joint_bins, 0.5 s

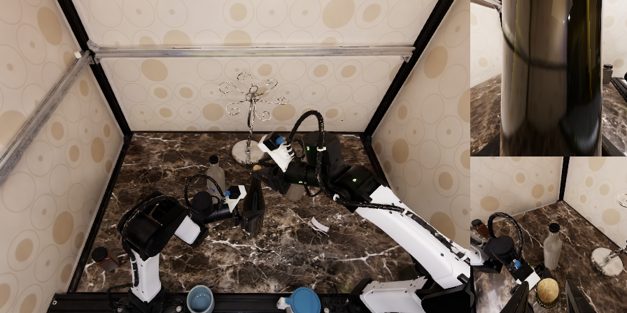R joints 40 76 80 -32 -19 -10, 280 -9 352, 44 78 -44, 87 -49 0, 40. L joints -35 109 30 80 43 1, 286 -14 154, 25 -97 1, -97 -25 -1, 69. Camera -127 54 899, 63 0 -77, 1 -100 0

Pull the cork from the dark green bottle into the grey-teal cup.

131 131 131 129 130 129 78 128 128 128 128 128 128 79
